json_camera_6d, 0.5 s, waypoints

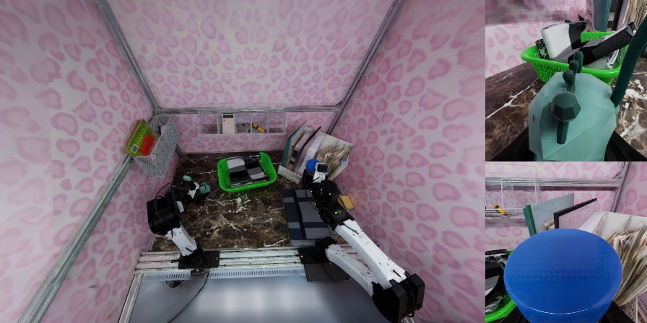R 343 53 748, 9 -66 75, 100 5 -7, 56. L -232 175 925, 75 -40 52, 65 59 -47, 62. Camera 898, -2 -64 -77
{"right": {"position": [0.343, 0.053, 0.748], "rotation": [-0.008, -0.753, -0.657, 0.996, 0.052, -0.072], "gripper": 0.056}, "left": {"position": [-0.232, 0.175, 0.925], "rotation": [0.121, -0.697, -0.707, 0.649, 0.594, -0.475], "gripper": 0.062}}

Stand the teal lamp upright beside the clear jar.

{"right": {"position": [0.272, 0.100, 0.726], "rotation": [-0.069, -0.759, -0.647, 0.978, -0.178, 0.104], "gripper": 0.049}, "left": {"position": [-0.191, 0.241, 0.878], "rotation": [0.101, -0.716, -0.690, 0.554, 0.617, -0.559], "gripper": 0.055}}
